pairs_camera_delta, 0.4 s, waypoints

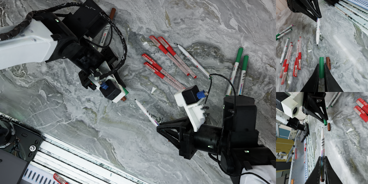R 60 87 666, -84 -13 53, 54 -34 77, 9. L -46 -15 702, 59 54 60, -73 67 12, 11. Camera 746, 0 -14 -99

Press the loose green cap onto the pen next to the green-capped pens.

R: position x=+0 y=-1 z=-1 rotation rx=-0.6 ry=+0.2 rz=-0.1 grip=-9 | L: position x=+10 y=+3 z=-20 rotation rx=-1.9 ry=+4.6 rz=+1.2 grip=-11
